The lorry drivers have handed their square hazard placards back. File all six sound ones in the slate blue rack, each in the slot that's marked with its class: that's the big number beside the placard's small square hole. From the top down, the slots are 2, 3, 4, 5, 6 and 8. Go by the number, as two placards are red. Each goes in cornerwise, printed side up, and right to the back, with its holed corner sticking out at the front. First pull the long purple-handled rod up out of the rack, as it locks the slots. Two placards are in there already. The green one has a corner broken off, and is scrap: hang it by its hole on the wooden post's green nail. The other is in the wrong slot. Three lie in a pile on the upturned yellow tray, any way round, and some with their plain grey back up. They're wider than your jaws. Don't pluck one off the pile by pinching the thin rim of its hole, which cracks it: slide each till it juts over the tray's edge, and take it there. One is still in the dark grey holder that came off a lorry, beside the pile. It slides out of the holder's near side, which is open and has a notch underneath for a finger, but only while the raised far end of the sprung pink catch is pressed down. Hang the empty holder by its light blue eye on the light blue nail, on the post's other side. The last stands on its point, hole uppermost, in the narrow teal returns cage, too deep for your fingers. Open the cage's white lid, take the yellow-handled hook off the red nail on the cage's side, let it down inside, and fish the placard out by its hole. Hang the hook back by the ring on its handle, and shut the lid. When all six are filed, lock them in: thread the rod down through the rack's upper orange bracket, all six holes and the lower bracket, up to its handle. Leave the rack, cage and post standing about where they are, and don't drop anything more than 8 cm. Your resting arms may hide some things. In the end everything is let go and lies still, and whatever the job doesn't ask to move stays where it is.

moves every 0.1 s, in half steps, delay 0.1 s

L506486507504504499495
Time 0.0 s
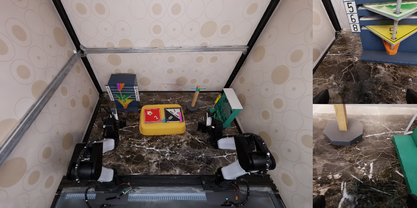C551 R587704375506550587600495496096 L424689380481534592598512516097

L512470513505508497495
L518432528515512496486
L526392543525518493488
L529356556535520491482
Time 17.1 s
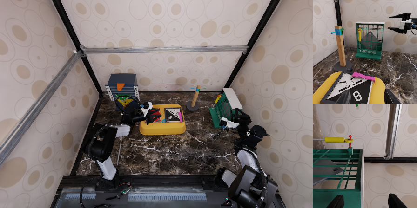C551 R615657363503500600499400500053 L503665370597500524524500403044

hold
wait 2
R505500517
R505498536502502501500
R506500546502500501490
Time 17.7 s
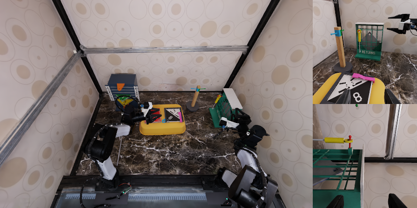C551 R615657365502500600500400500053 L503665370597500523523500403044

R507504544501502502490
R508500531502502501476
R506498523502502501481
R506500513502502501482
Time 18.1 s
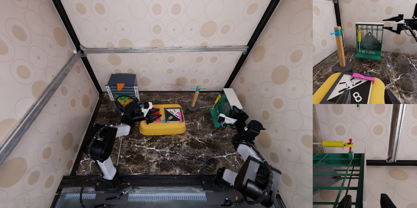C551 R615658371502501600500400501025 L503665370597500523523500403044

R504502507501502502491
R505500503501500502495
R503500503
R503502503
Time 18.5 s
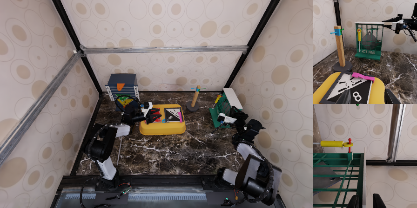C551 R615658372502500600500400500017 L503665370597501523523499403044

R503502503
R502504501
hold
hold
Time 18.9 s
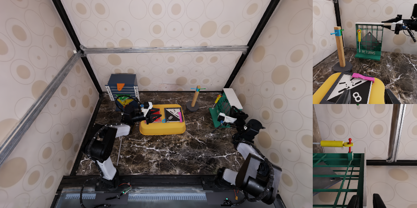C551 R615658372502500600500400500017 L503665370597500523523500403044

hold
hold
hold
R502496499500500523500
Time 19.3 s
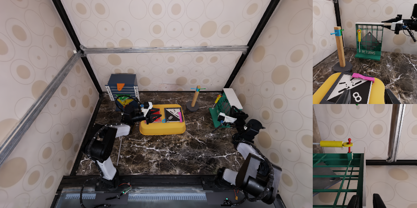C551 R615658372502500600501400500017 L503665370597500523523500403044

R504490501498500548500
R511476501498498579500
R515466500498498602500
R522462496500498616500
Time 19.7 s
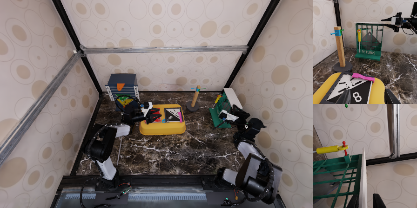C551 R617654373502500600529404499017 L503665370597500523523500403044

R525462493499498620500
R529466492499496622500
R531470494498496625500
R540478494498494625500
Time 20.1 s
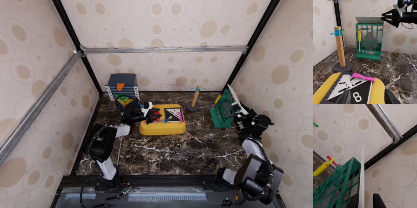C551 R622646373503498600576435496016 L503665370597500523523500403044

R545486496498492625500
R559504497496492619500
R565516497495492615500
R555524498496496588500
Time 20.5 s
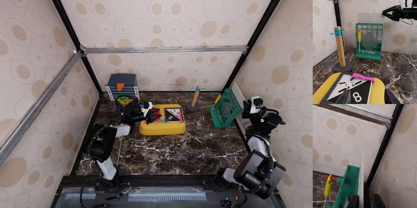C551 R633644372504499600599486496016 L503665370597500523523500403044

R539522498498496563500
R512510497499496535500
R501500498501496518500
R498494499502496508500
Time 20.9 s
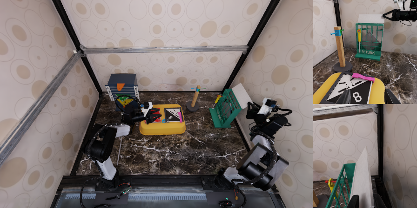C551 R638647372504501600599512496016 L503665370597500523523500403044

R498496499
R498496499
hold
hold
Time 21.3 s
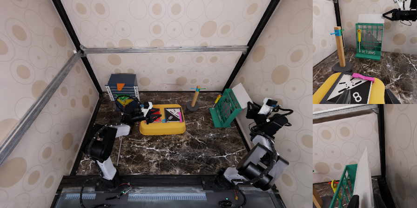C551 R637646372503501600599514497016 L503665370597500523523500403044

hold
hold
hold
R502506475499500502507
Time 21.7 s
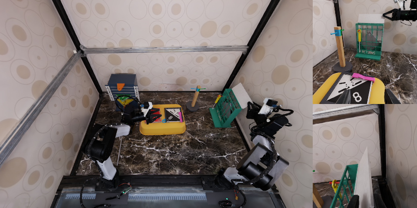C551 R637646372502500600599514498016 L503665370597500523523500403044

R504512451496500509508
R491512436490510511507
R469514432485516512500
R437508457478528512507
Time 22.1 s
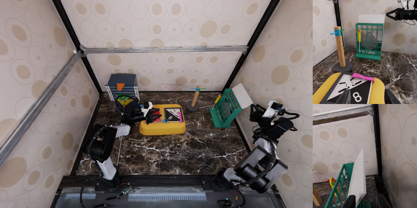C551 R638644364506501600599515494025 L503665370597500523523500403044

R424508479472540512506
R416524504466548513508
R430542508462556514505
R450558515460564513500
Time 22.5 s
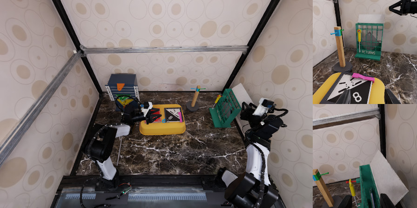C551 R618638365515507599597516484035 L503665370597500523523500403044

R461558518459570509500
R462562522460572506500
R463562526462572504500
R470568529466568503500
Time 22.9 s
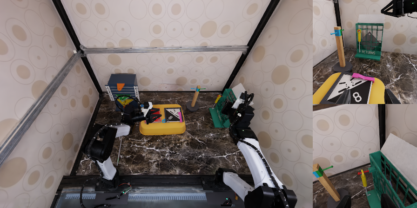C551 R601644374533525591592514463035 L503665370597500523523500403044

R477564529469562500500
R491560529475554498500
R498554532479548497500
R513556532483540498500
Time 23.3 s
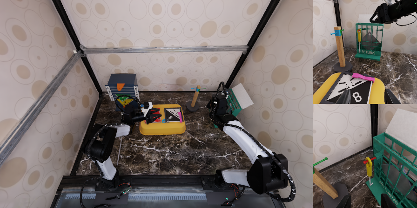C551 R594654385551538577582508443035 L503665370597500523523500403044

R517556535487532497500
R530562535489524497500
R537562540488520495500
R544558540491518496500
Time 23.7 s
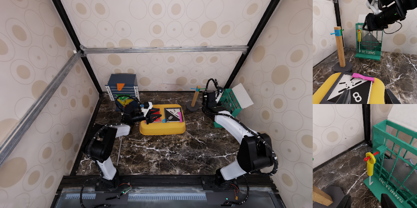C551 R596665393558544569575504434035 L503665370597500523523500403044

R547550544495518495500
R537534532497514497500
R526524520499510496500
R516508506501508496500
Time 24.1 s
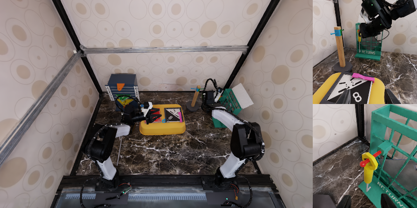C551 R602673400562546563571501429035 L503665370597500523523500403044

R508500500501506496500
R508498498499504496500
R507500496499506496500
R507502494499504496500
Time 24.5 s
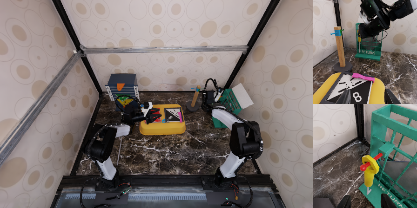C551 R602672400562545564571502429035 L503665370597500523523500403044

R507504494497504497500
R507504494497504497500
R507506494497504497500
R507504494
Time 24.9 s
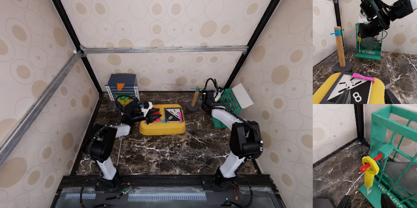C551 R602672400563545563570501429035 L503665370597500523523500403044

R505504495
R503502495
R501504496
R501504498
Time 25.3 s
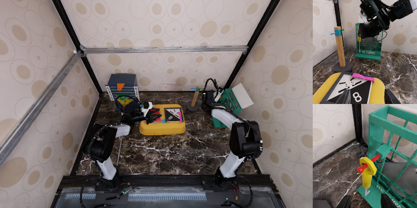C551 R603672400564544562569501428035 L503665370597500523523500403044

R499504498
R499504498
R499504498
R499504498
R499504498
hold
R509508510
R518514522
R527520532502498499495
R528516542504496501495
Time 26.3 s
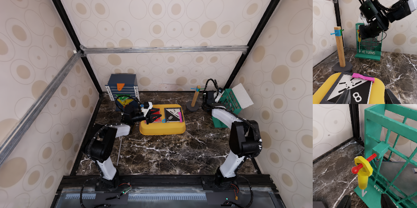C551 R606677400566546559568497426034 L503665370597500523523500403044

R525506547508496500494
R522500550509494502500
R511492543511494501500
R500484531511494501500
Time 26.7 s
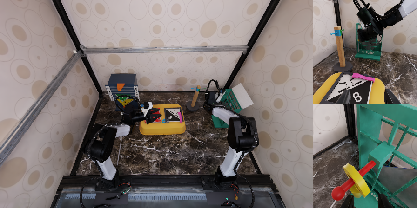C551 R612681404567547558567496425028 L503665370597500523523500403044

R492480525509492502500
R489478521509492502500
R489480521509494502472
R491480519509494502472
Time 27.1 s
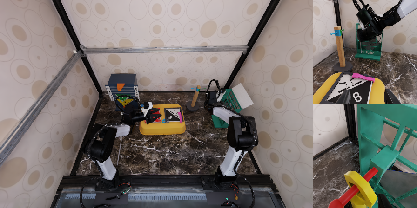C551 R612680405566546559567497426015 L503665370597500523523500403044

R492484517507496502486
R494492510504496501487
R496496507502498501487
R495494505
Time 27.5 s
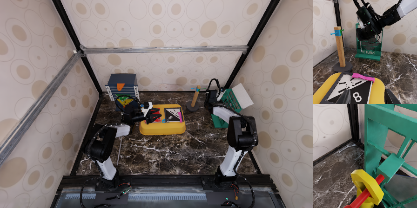C551 R611679407565546560568499427014 L503665370597500523523500403044

R497494505
R499494504
R499494504
R499494504
R499494504
R499494502
R499494502
R499494502
R501494502
R501494502
R501494502
R499494502
R493496498
R490496494
R487498491
R480498489
R474498488
R470498487
R464494483
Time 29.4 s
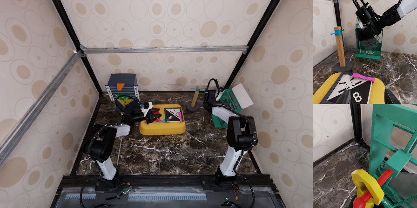C551 R608679407564545562569501428014 L503665370597500523523500403044

R459494480497504497490
R463464477496502493490
R468436473496500491490
R496404462495506489490
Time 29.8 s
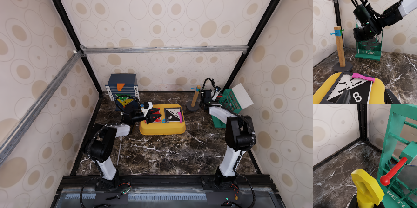C551 R599675409562544566572503430014 L503665370597500523523500403044

R518386450494510487490
R527378445492512484490
R524386444489512482490
R524398444487510483490
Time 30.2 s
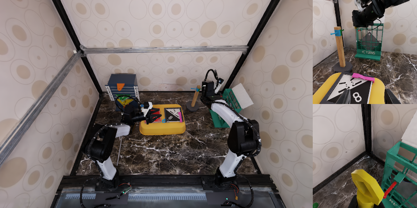C551 R600652408564536568570508429014 L503665370597500523523500403044

R525406446485510483490
R537424445483508484490
R547432444484506486490
R569462438482504488490
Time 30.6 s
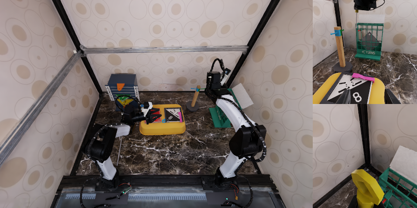C551 R602634405565531569570508429014 L503665370597500523523500403044

R589480439483504490490
R598498439483504492490
R592512443482502494490
R567526455482500496490
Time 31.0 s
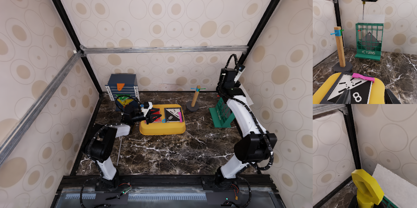C551 R617626398569529566568506427014 L503665370597500523523500403044

R547528467482500496490
R521532476485498498490
R509532481485498498490
R505532480487500499490
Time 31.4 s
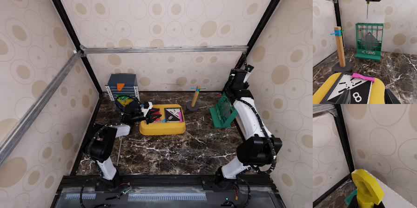C551 R623626396569530566568504427014 L503665370597500523523500403044

R506528478487502499490
R506528478487504499490
R508528477487504499490
R507524480489504499490
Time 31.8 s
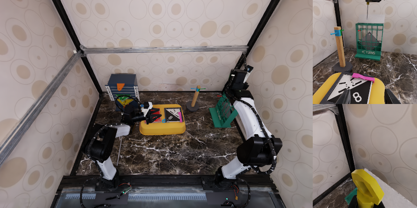C551 R622627395568531566569504427014 L503665370597500523523500403044

R506520484491504498490
R503514489493502498490
R502508493496502499490
R503504495
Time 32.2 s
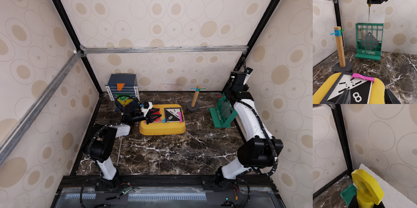C551 R623630394569533565568501427014 L503665370597500523523500403044

hold
hold
hold
hold
